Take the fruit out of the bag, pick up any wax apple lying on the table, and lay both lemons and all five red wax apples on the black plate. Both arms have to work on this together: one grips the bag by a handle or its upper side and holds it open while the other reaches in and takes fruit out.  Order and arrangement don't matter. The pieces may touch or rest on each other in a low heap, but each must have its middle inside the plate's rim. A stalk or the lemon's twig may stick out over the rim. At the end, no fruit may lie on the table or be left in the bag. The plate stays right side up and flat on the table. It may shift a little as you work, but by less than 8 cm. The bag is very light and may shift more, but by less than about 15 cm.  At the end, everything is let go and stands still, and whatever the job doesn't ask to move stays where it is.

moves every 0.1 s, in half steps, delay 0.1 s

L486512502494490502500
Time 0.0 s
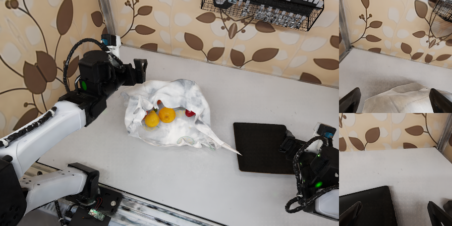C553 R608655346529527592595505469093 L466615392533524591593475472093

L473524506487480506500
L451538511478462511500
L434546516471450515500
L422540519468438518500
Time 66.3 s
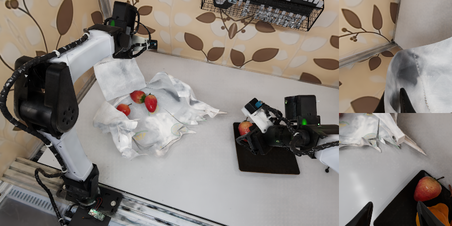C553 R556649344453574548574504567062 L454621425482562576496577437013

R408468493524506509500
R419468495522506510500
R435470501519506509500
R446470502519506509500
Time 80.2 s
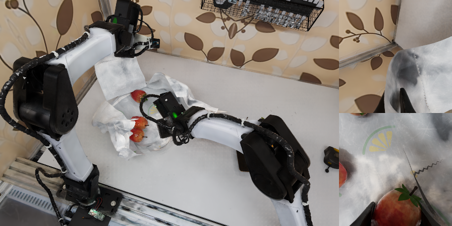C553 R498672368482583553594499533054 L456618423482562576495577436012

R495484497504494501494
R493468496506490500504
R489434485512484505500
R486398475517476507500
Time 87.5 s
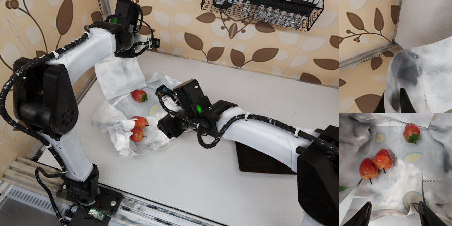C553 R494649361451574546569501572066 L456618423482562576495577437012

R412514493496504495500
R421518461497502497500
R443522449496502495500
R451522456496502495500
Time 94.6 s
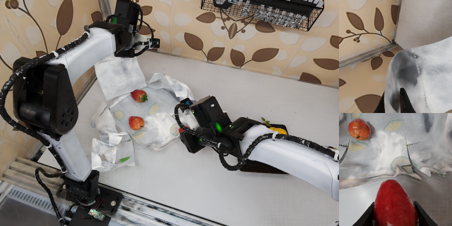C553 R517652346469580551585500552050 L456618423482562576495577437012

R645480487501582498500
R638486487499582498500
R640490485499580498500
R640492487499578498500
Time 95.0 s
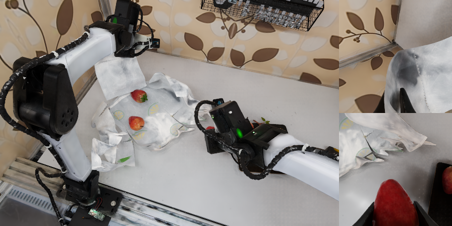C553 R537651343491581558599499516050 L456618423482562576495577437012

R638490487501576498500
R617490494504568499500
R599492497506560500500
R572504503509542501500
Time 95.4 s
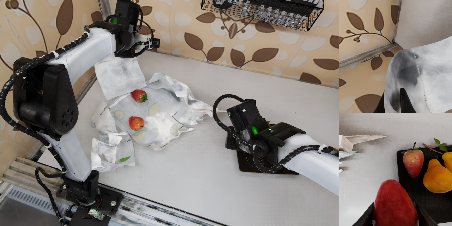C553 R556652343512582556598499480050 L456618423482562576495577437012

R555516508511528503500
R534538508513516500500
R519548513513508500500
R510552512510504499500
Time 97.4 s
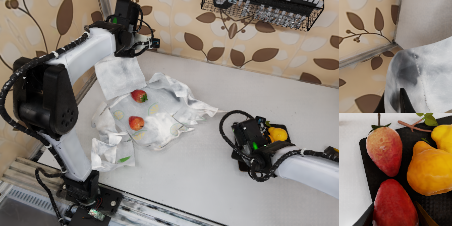C553 R565670341522582553593498464050 L456618423482562576495577437012

hold
hold
hold
hold
R501498496496500499514
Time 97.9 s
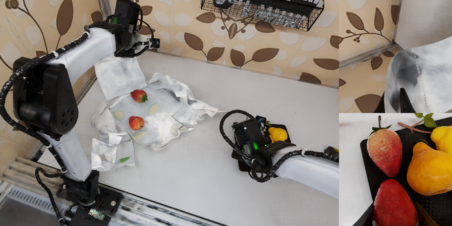C553 R565669341522581554593499464050 L456618423482562576495577437012

R503498491493500498512
R506486479488500495507
R508474472486500494500
R503436476488500495500
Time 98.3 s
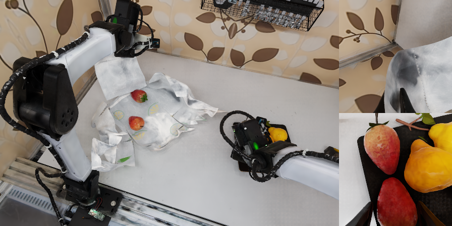C553 R566669339523583552593496464061 L456618423482562576495577437012

R499406482493498496500
R470394499500486500500
R442398509507472502500
R402436515507448502500
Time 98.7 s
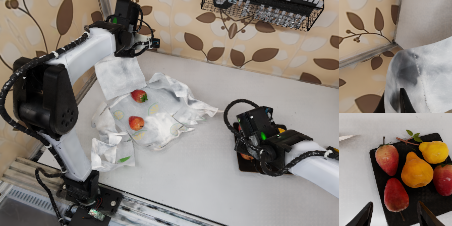C553 R564653340521581555594498467061 L456618423482562576495577437012

R374464519509430503500
R357484518507420504500
R348488521510416505500
R349494519509414503500
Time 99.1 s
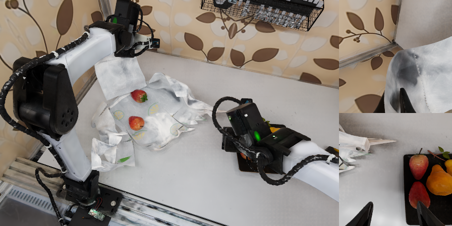C553 R548647342502578562600499497061 L456618423482562576495577437012

R349496519509414503500
R343496519511414507500
R334494517511414509500
R333504513509414510500
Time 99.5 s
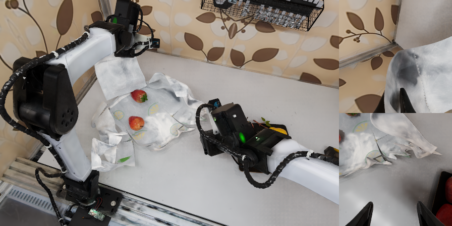C553 R529649344478577560593498536061 L456618423482562576495577437012

R338510510509414510500
R349520519504428507500
R358524527499440504500
R364522539497460503500
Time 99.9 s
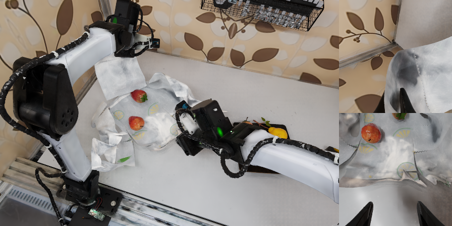C553 R509653347458576550575498566061 L456618423482562576495577437012

R373522543494476500500
R389520540492484500500
R402522534489488499500
R422524526489490497500
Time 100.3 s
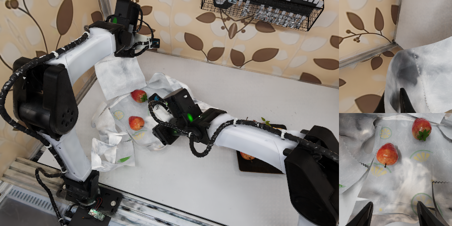C553 R490654356452575546567497574061 L456618423482562576495577437012

R433526520489492497500
R447524510491492499500
R454522506492492500500
R468524497492494500500
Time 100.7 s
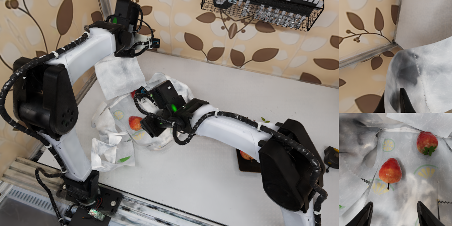C553 R481654362451575545565497576061 L456618423482562576495577437012

R475522495492494500500
R482524489492494500500
R482524489492494500500
R480524489492494500500
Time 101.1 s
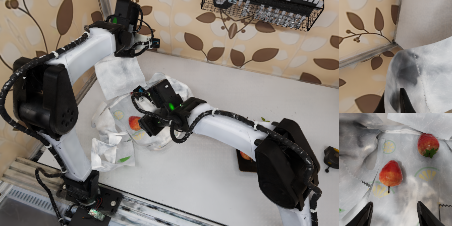C553 R480654363451575544565497576061 L456618423482562576495577437012

R480522489492494500500
R484520490494496500500
R489514491494496502500
R494504495
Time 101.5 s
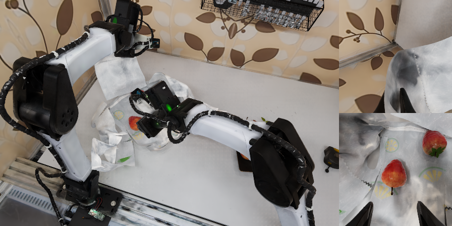C553 R478657362451576542564499577061 L456618423482562576495577437012

hold
hold
hold
hold
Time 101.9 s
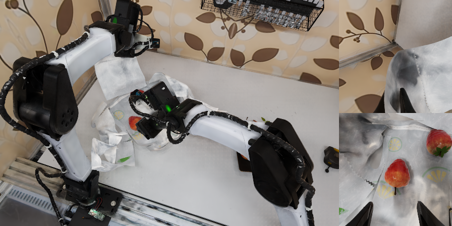C553 R477657361450576540563500578061 L456618423482562576495577437012

R501498504
R501498504
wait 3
R492508509502502499524
R486518517502504499524
R477534526502504499513
R471546530502506499500
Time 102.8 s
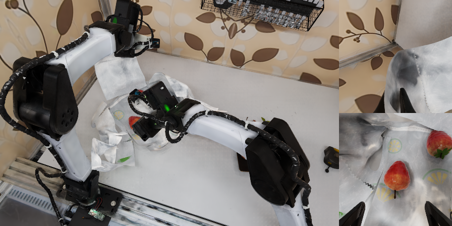C553 R476659363449576540563501578085 L456618423482562576495577437012

R466552531
R464550532502506499500
R463542530
R466534527
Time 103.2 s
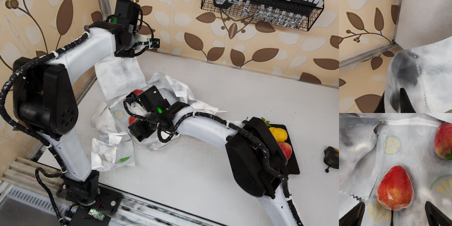C553 R471668368451577540564501577085 L456618423482562576495577437012

R474524518
R479518513
R488508508
R492502502
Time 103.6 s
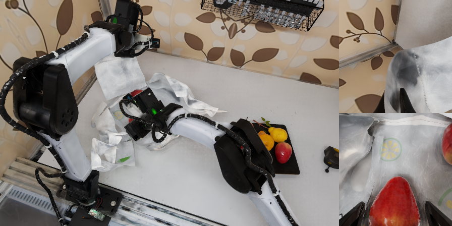C553 R467673371451577541565501576085 L456618423482562576495577437012

hold
hold
hold
hold
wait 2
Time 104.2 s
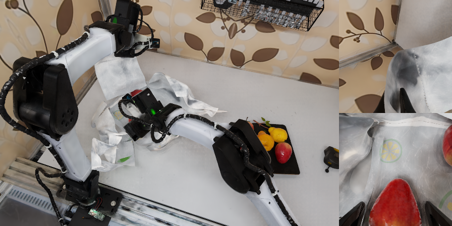C553 R467673371451577541565501576085 L456618423482562576495577437012

hold
hold
hold
R501500502500500500494 L499512502494502494504
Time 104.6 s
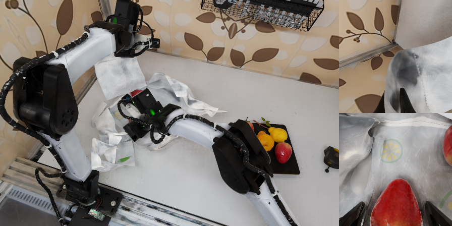C553 R467673371451577542565500576085 L456618423482562576495577437012

R500500500500500500494 L497524505486504488500
R500500500500500500488 L491532511480504483500
R498500501500500500488 L489544518478504482500
R500500500500500500488 L489556518476502482500
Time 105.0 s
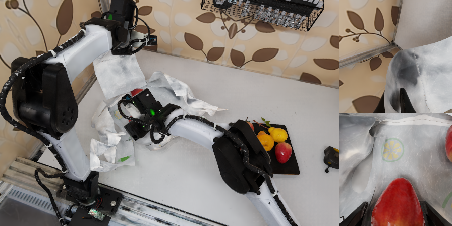C553 R467673371451577542565500576073 L454617425485564575499576435012

R500500500500500500488 L491564517474502483500
R500500500500500500488 L493556512477500486500
R500502500500500500488 L493548511481500487500
R501506498498500499488 L499542504484500490500
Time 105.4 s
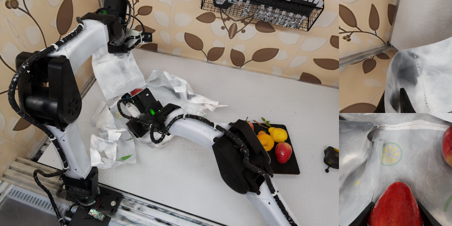C553 R466672372451576543566499575056 L450621429488569571503572431012

R503508495498500499488 L506540498487500491500
R505510494496500499488 L510540497487502491500
R505510494497500497494 L511540497487502491500
R508498491495500497494 L511540497488502493500
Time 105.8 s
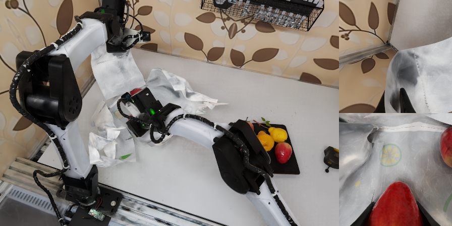C553 R466672372451575544566499575053 L449621429488570571505571430012

R511484488495502497494 L511540497488502493500
R520448483498504499504 L510538497488502493500
R529412479500506500500 L509536495488502493500
R552386465503506503500 L506530492488500495500
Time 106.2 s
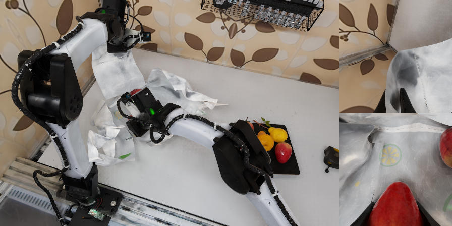C553 R466671371451576543566500575053 L450623430490571570505570429012

R569364458509506508500 L501518491493500496500
R583364450512504511500 L498504492
R587368448517502514500 L494494495500500506500
R601396442517500514500 L491492499502500508500
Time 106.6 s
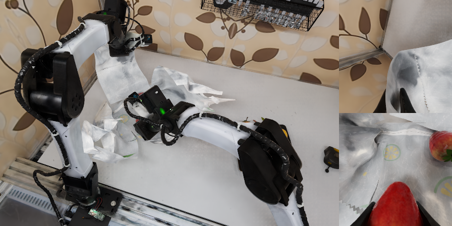C553 R477660361453578541567501574053 L451627429494575566509566425013

R618424433514498512500 L490492501503500510500
R637454429508502506500 L492486507507502510500
R643466434505504503500 L491486505507500508500
R650476450502510499500 L491488505506498506500
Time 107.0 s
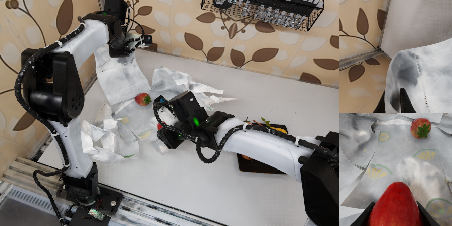C553 R499653349453576545570501571053 L451627428494576565508565424013

R657476465501518498500 L495490504
R658472477501522498500 L498492501
R657472473501524498500 L502492499
R653478466501522498500 L502492499
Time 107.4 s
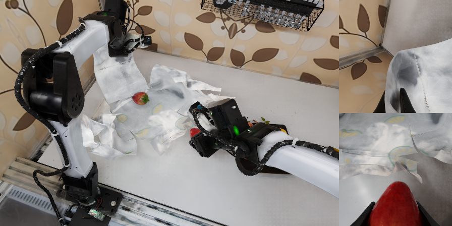C553 R525652343461579548579502561053 L450627429491575566506566425012

R652486458499520498500 L502490499
R649490455499518498500 L502492499
R645490454499518498500 L504492499
R632490460501516498500 L504492499
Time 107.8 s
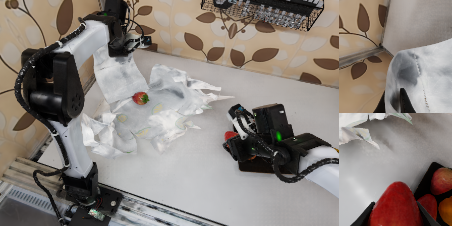C553 R552651338471580552589502546053 L450627429491575566506566425012

R621488465501514498500 L502492499
R606494476505512496500 L500496500
R592500485510512497500
R563518493513506496500
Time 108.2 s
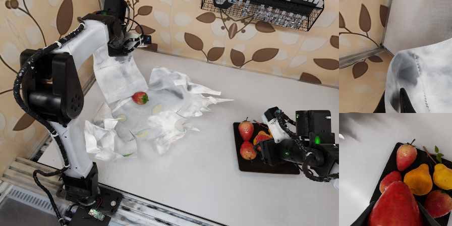C553 R574651335481581555595501531053 L450626429491574566506567426012

R541530504518500497500
R521542513520496496500
R508548519520494498500
R504550513516492497500
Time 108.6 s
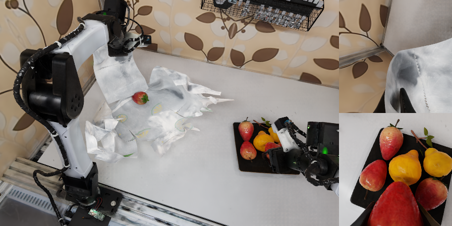C553 R581660332484581556596501527053 L450626429491574566507567426012

R501546510512490498500
R512528507512492498500
R522516504510492499500
R531502505510494499500
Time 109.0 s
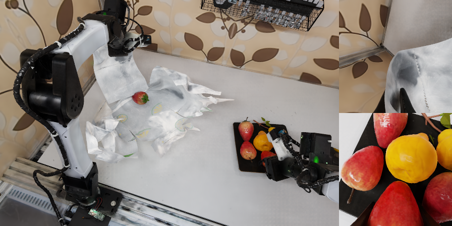C553 R582670331483583554596502528053 L450626429491574566507567426012

R531496505510496499500
R516492505510496497500
R506488506510494497500
R498486507510492497500
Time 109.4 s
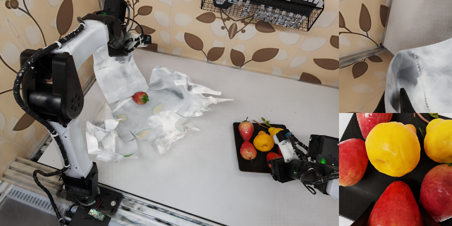C553 R587672330484583554597502526053 L450626429491574566507567426012

R498486507510494499500
R498486507508494500500
R498488507508494500500
R500488506508496500500
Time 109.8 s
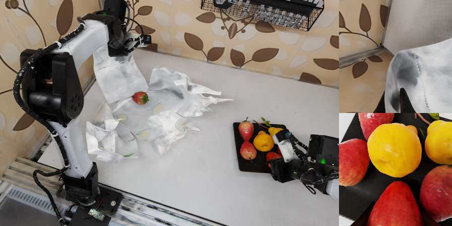C553 R586672331483582554596502527053 L450626429491574566507567426012

R502488506508498498500
R501492504
R501496502
hold
